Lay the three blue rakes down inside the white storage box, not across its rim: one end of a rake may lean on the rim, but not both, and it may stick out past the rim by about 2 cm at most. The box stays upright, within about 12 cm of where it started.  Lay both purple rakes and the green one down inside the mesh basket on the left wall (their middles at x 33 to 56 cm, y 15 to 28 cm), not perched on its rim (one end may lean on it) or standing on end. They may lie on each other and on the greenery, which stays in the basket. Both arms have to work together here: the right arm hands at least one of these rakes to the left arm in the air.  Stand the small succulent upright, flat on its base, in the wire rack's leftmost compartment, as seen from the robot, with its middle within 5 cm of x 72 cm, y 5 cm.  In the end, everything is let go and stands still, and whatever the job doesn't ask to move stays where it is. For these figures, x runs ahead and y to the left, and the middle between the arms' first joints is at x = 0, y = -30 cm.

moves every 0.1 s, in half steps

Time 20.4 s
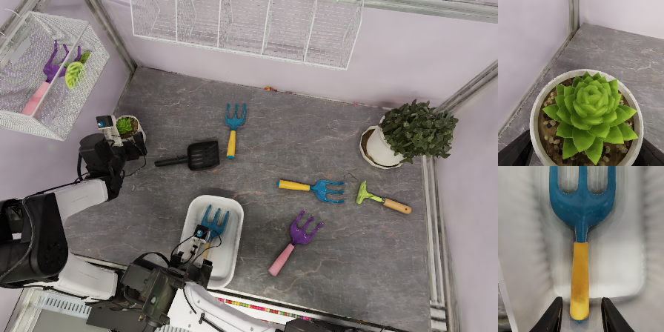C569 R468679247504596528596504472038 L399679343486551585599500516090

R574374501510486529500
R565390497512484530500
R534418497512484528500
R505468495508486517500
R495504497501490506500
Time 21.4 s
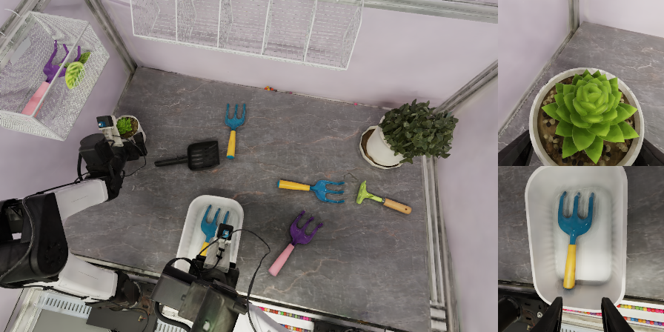C569 R479661247486593535596522480038 L399680343486552585599500516090

R497508496
R498506498
R500506498
R500504500
R500504500
R500504500
R500504500
R500504500
R500504500
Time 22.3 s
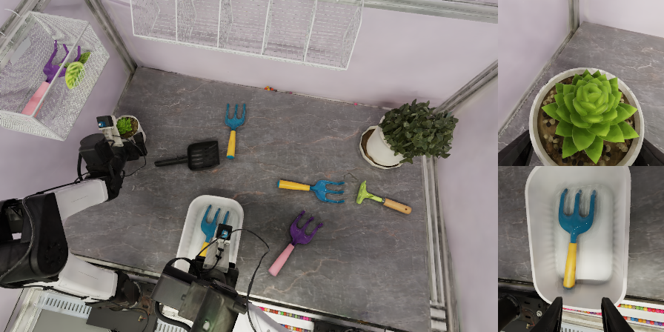C569 R478661246485593534596522481038 L399680343486552585599500516090

hold
hold
hold
hold
hold
R501502526502502502500 L500500500500500500460
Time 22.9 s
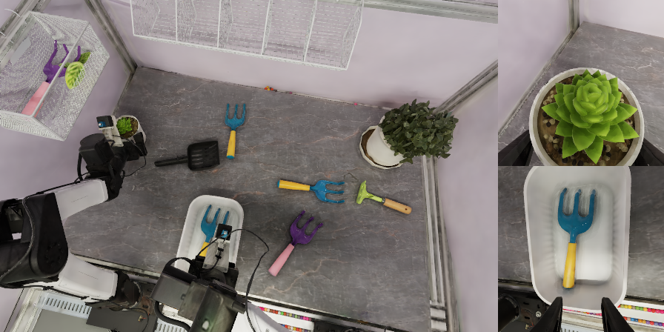C569 R478662246486593534596522481038 L399680343486552585599500516084

R500504551502504502500 L500500500500500500460
R499508594507506503500 L500500500500500500460
R496508628509506506500 L500500500500500500460
R491502653514502509500 L508484498500502500460
R487498664519498510500 L516466499500504500490
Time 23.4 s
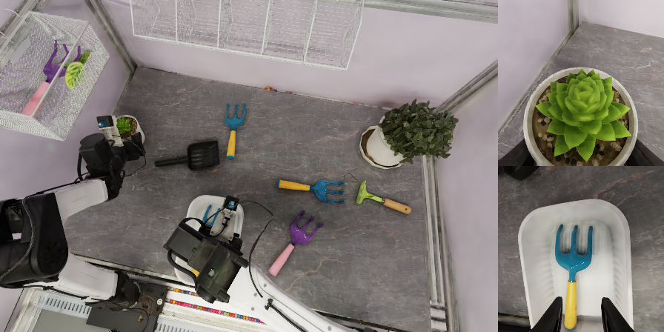C569 R481666267489592537594521475038 L399680343487552584599500516078

R488500666520494510516 L544456503502512500490
R488504666522492508516 L571444506506520501490
R494508665524490507509 L581398518513524501490
R496508666526488505500 L575352527516522501490
R500510667526486505500 L562310534520520500490
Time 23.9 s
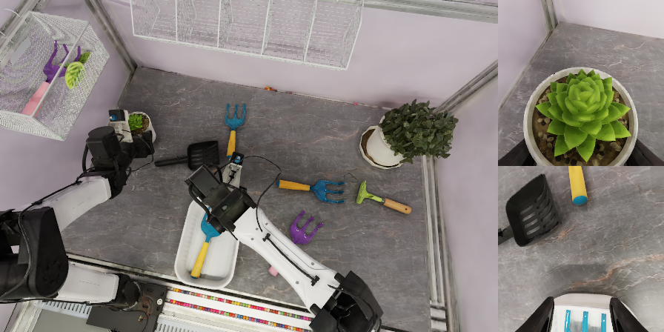C569 R483673299488588546594525477054 L411671345496554584600500505078

R501510671527486502500 L556292535524518499490
R505514669529486500500 L554304525518518498490
R508518666528484498500 L554328515510518500490
R512522655528484498500 L554338513506518499490
R513522649528484496500 L555336511506518499490
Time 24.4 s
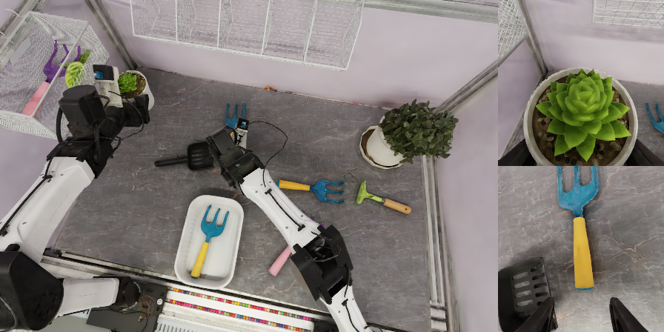C569 R488681331487582556595525485054 L421636353504546589600499496078

R510514616524486497500 L554328513508518498490
R503504591520486498500 L555328517508518500490
R497490552514488499500 L553346530506516499490
R490478531511492502500 L553372538502516500490
R488478513509494502500 L547414549500514500490
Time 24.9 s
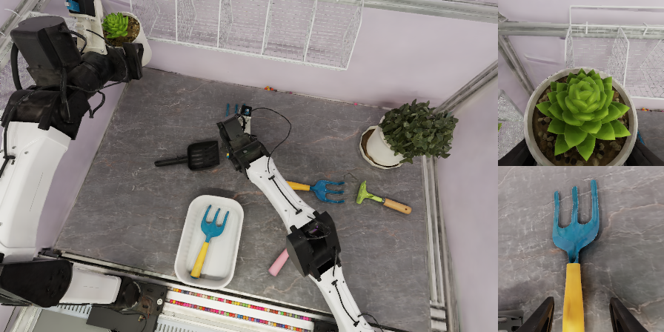C569 R490685344487577562597524491054 L430602362512538592599499487077

R488482511507496503500 L540440555498514500490
R489486508505496503500 L528478553498510500490
R492486510505496503500 L517500550500508500490
R491488508505498503500 L512506526
R493492506 L510490510504506499490
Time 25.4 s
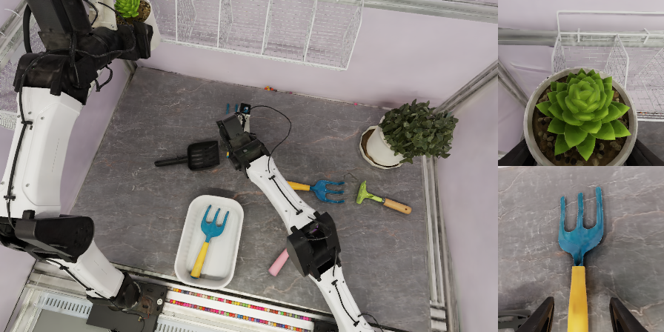C569 R490683345485576563597525492054 L434603372515543589599499484077

R495498503 L508468500510504500490
R497498505 L507456496514504499490
R499498504 L505458497514504499490
L505458497512504499490
L505460497512504499490
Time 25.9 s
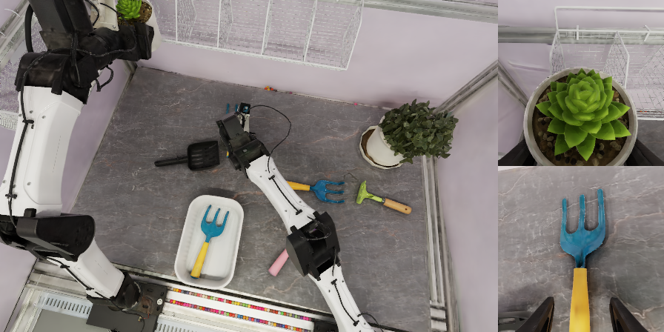C569 R489683345485576563597525493054 L434603372516543589599499483077

L505460497512504499490
L504470497510502498490
L502478498506500499490
L501482496
L501484496
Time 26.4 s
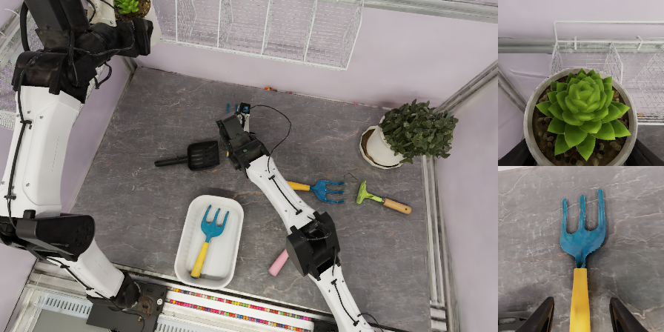C569 R489683345485576563596525493054 L435600373517539590598499482077

L499490496
L499492496
L497494496
L497494496
L497494496
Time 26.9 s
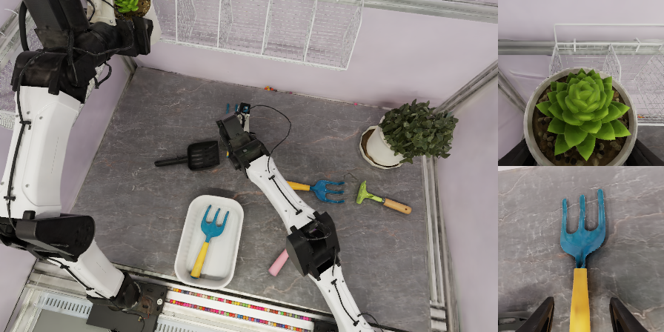C569 R489683345485576563596525493054 L435599373517539591598500482077

L497496496
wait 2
L498506500
L498508500
L500508500
L500508500
R494516499 L507508523502500500490
R488534501 L513508544504500499490
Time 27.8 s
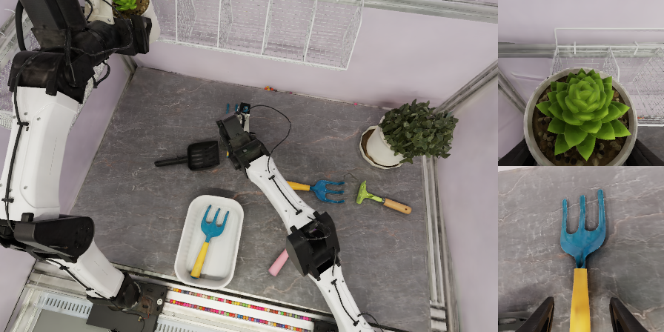C569 R489683346485576564596525493054 L435596372517537591598500482077

R486546503502502502500 L520510565508500498490
R484558501 L523532581504500497490
R485552497500502500484 L520568577
R489544496500502500484 L515586570492500500490
R495536495500502498491 L510590555488500501490
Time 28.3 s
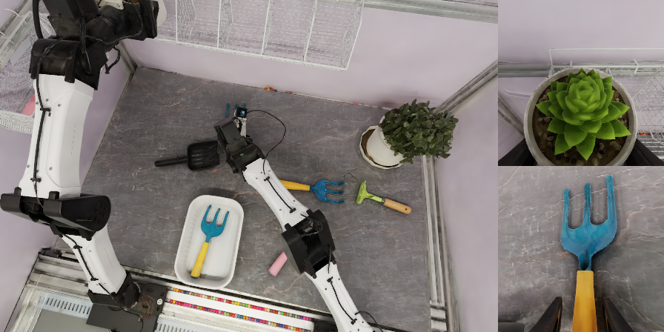C569 R486690346483574565596527494039 L439596382518531593598500481077

R499534496 L508580549492500500490
R501528496 L508574549
R503530493 L511574551
R502528491495504497500 L511580551
R504528491495504497500 L511590553492500500490
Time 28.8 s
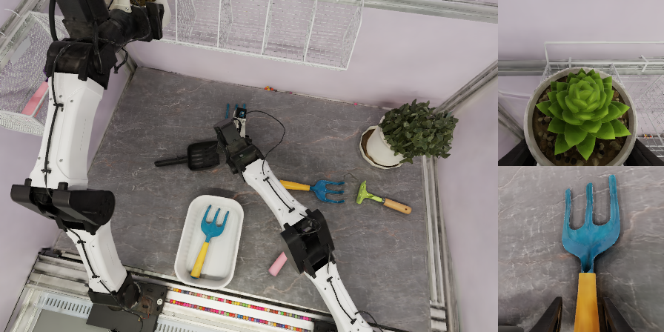C569 R486691347483574565596527495039 L439600387518530594598500481077

R504526491495504497500 L511600553490500500490
R504522491 L509600551488498501490
R505516493497502496462 L507578542492498500490
R505514493498502498462 L506552529
R504504497498502498479 L505534522
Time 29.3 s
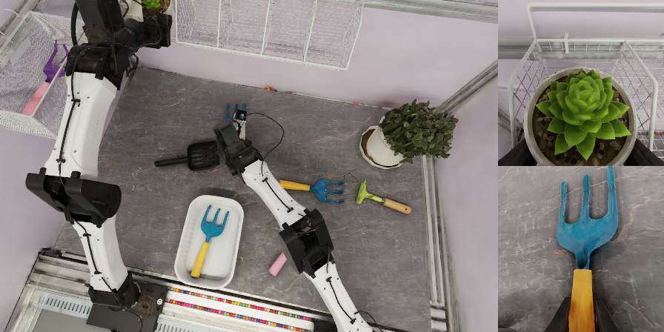C569 R486693346484574565596527493022 L440610391518535592598500481077

R505504497498500498479 L504526520
R511480494497500496479 L504528520
R516456490 L504532518
R515430472495502497490 L503532516
R513402452493504495490 L503530514
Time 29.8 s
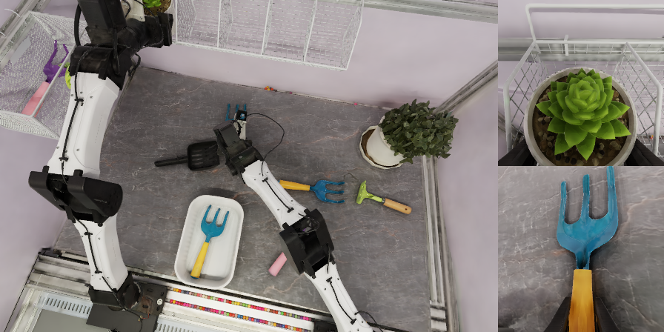C569 R487692345486575564596525492022 L441612393518534593598499482077

R495372417489506494490 L502522508
R475348393491506496490 L501512504
R463338371495508495490
R464340356497508495490 L500492498
R479364349498510492490 L500492498
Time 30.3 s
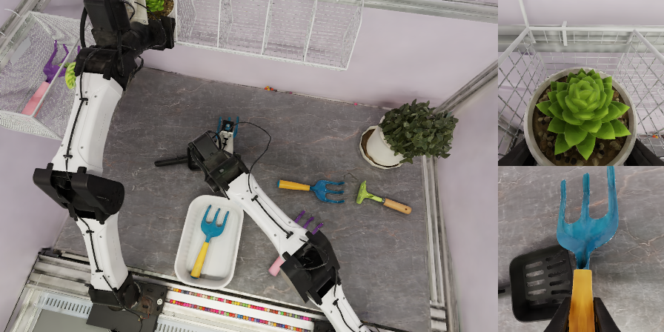C569 R478675322491582557598518489022 L441615394517535592598499482077

R494390346498512490490 L500492498
R510416343499512488490 L500494498
R510428343502510489490 L500496498
R512436342506506491490
R508436345511502492490
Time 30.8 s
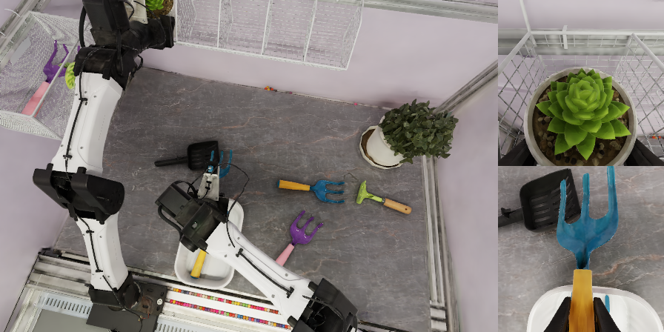C569 R475670287500585553599506490022 L441614394517534592598499482077

R509442349515500493490
R510450353517498494490
R516470364519498494490
R519484375520498496490
R521494416518502498490
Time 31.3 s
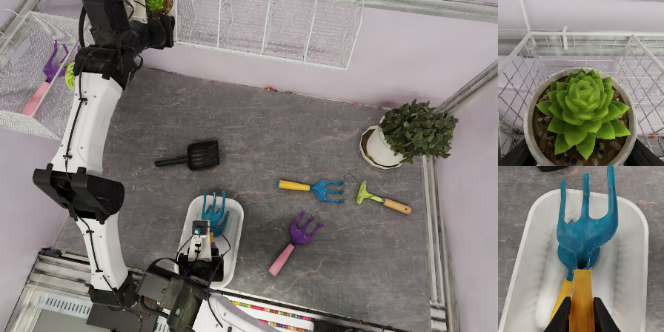C569 R474672255503582558600497499022 L441614394517534592598499482077

R519496453517504503490
R514478489516508507490
R513462512514508509490
R505452515512506510490
R507454515510504508490
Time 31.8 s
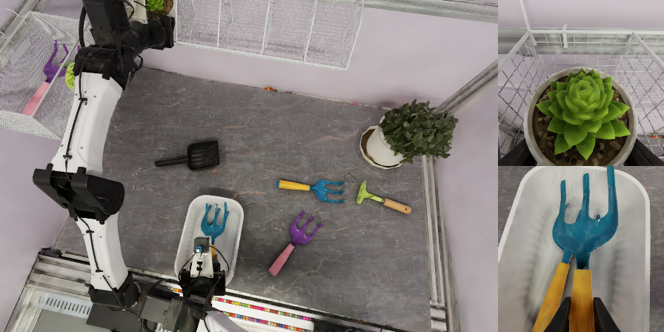C569 R475676250504579561600497498022 L441614394517535592598499482077

R509454512509504506490
R510456510508504507490
R510460508507502505490
R509472506
R509490504
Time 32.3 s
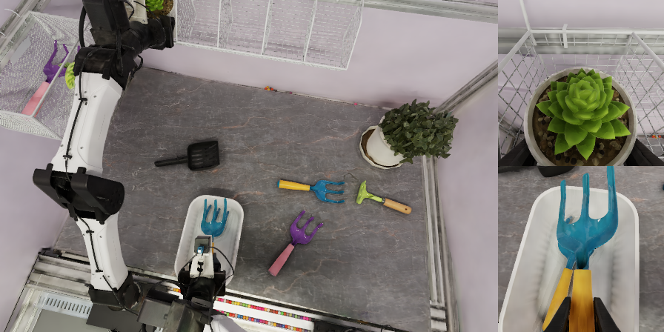C569 R475670251501577564600501497022 L441614394517535592598499482077

R508504500
R506508499
R502508500
R500506500
R500506500
R498506500
R498506500
R498506500
R498506500
R498506498
R498504498
R498504498
R498504498
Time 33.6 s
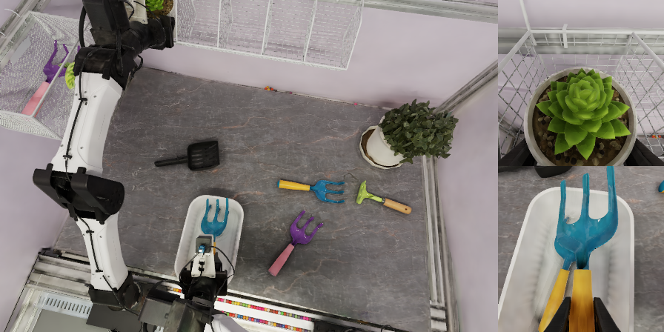C569 R476670251502577564600500496022 L441614394517535592598499482077

R498518500 L500500500500500500514
R498532500 L500500500500500500508
R498548500 L500500500500500500506
R496556501 L498508500
R495556503 L498516498
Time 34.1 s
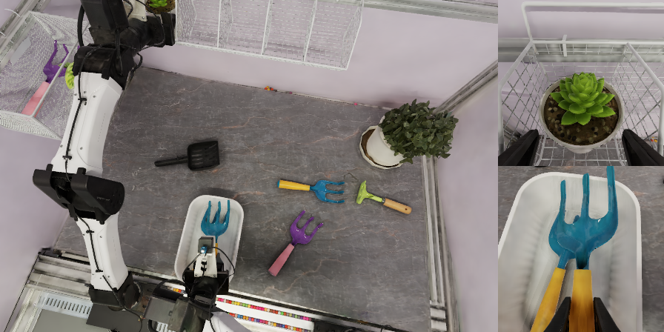C569 R477677251504577564600498497022 L441612394518532593598499481085

R491554504 L498518498494500501500
R491548504 L496514491494500501500
R491544504 L494512483494500501500
R491528504499500504517 L494506471494500501505
R491514504499500504517 L495488464498500500505
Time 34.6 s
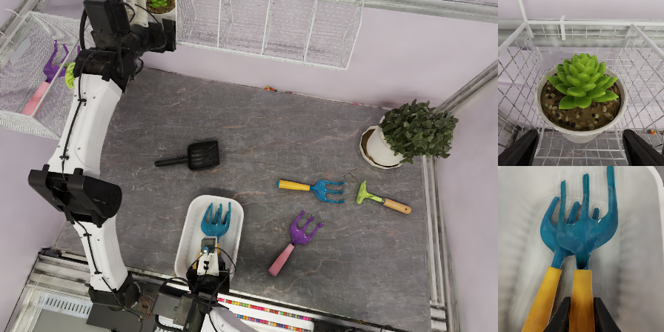C569 R477685252503577564600499496030 L441616392517537591598499482087

R492506502498500502515 L493468457
R496506501 L492462451506502501500
R498482498 L497470429504502499500
R498456498 L502478410500502498500
R518424498496496501500 L532508397493504495500
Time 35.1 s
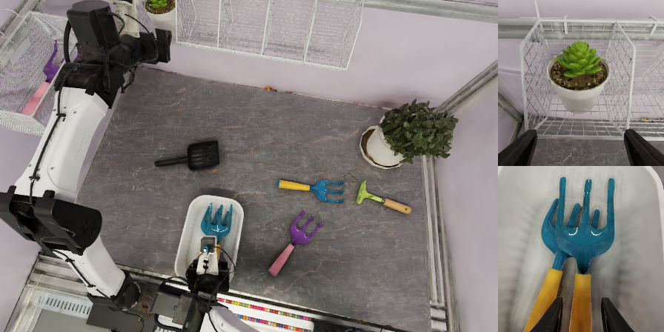C569 R477683252504577564600498496038 L439612378517538591598498482088

R535394499494494501500 L558532396488506492500
R577376498490490502500 L586562394480508490500
R610372497486486503500 L599584396473508489500
R642396495484484501500 L592594395472506492500
R652420493481482498500 L586592392472504492500
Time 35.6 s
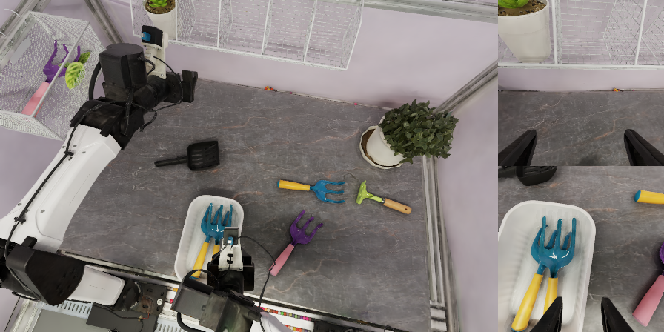C569 R494662254499579561600501499038 L458624356526550583596492474088

R651442489483484497500 L581586391472504494500
R649454487484484499500 L581580389473506496500
R648460485486490501500 L580582385471506500500
R650462485488494502500 L579588381470508502500
R648466485493500504500 L579592377469508507479
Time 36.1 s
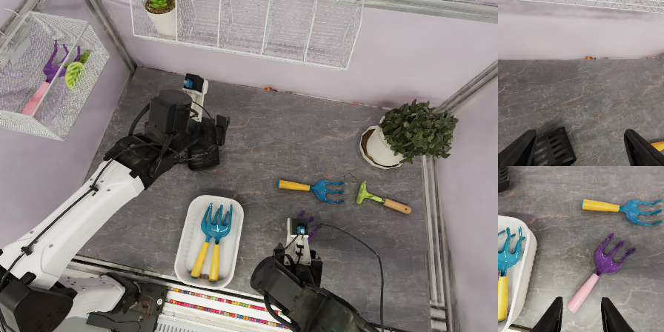C569 R527652256500582557600502497038 L478637333535561571593486467084

R648472485495504505500 L574594376469508509479
R646476486497512505500 L572592375470510510488
R642476487499518504500 L569592373472510512500
R638478487501522504500 L567590373473512516500
R636478488503526504500 L567590372475512519500
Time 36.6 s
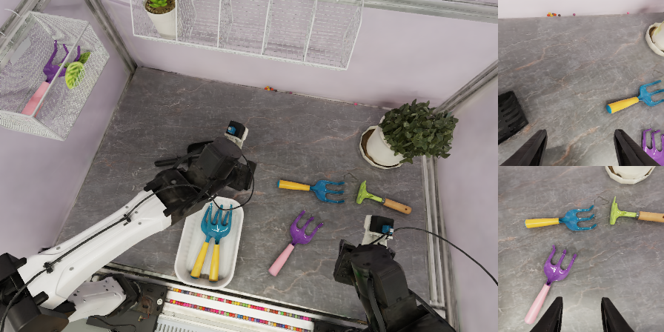C569 R562646256512581557596505473038 L498650307541572557588484456069

R635478490506528501500 L566594374478512521500
R629474493508526500500 L562608377477512525500
R626470498511524496500 L558624377478510531500
R628462506517520492500 L554628378480510533500
R621452513522514489500 L554620378485510534500
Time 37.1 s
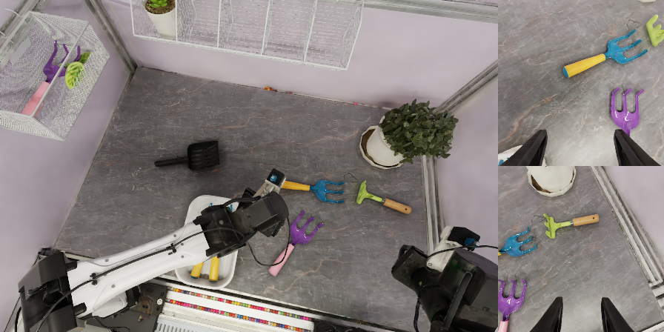C569 R595644250532581549582502443038 L516666281540581542582489444069

R619444520525508484500 L555606384490508531500
R591444524523500483500 L556594394494506528500
R567444527523494483500 L551588401497506525500
R532450528520488488500 L531576424499502525500
R510452527520486490500 L515566446501498522500
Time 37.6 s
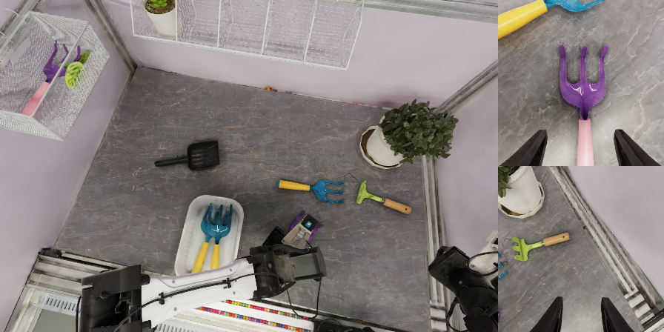C569 R612642250541578548577500436038 L531680258536587535576495436069

R499456527519488492500 L495548477502494520500
R497462523517490492500 L483534495501494516500
R496464521515492495500 L477528505501494514500
R496464519515492495500 L477528505501494514500
R495468517513494495500 L477528505501496514500
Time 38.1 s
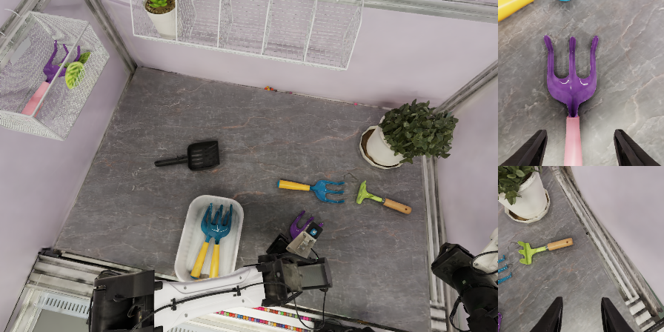C569 R612639252540575552579501438038 L532682256534587536577496436069

R496476511511496496500 L477528505501496514500
R497486505506498499500 L478526505501496514500
R498494502 L484520501500498510500
L492510502
R500504500
